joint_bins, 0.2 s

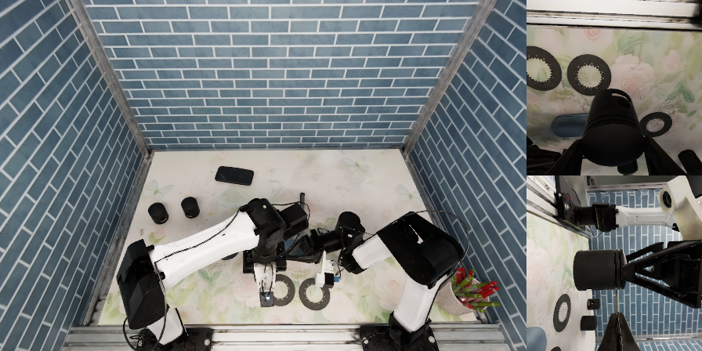R joints 30 106 28 77 -78 -91, 188 -9 152, -31 95 0, 0 0 100, 2. L joints -60 94 86 -83 0 118, 146 60 174, -1 1 -100, -5 100 1, 56. Camera -130 62 889, 64 0 -77, -1 -100 0

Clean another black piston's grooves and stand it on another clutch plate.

129 128 128 128 128 128 0 128 127 128 128 128 129 44
